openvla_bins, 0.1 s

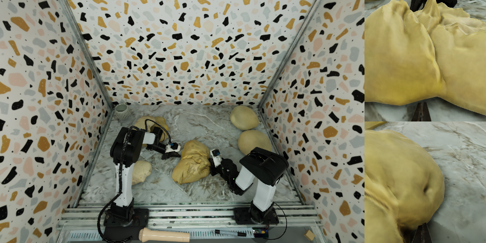R 167 228 935, -42 -31 85, 89 -34 31, 0. L -22 206 942, 86 44 25, -23 78 -58, 0. Camera 878, 2 -64 -77

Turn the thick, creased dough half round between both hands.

131 128 129 134 121 127 0 125 128 128 125 126 127 0
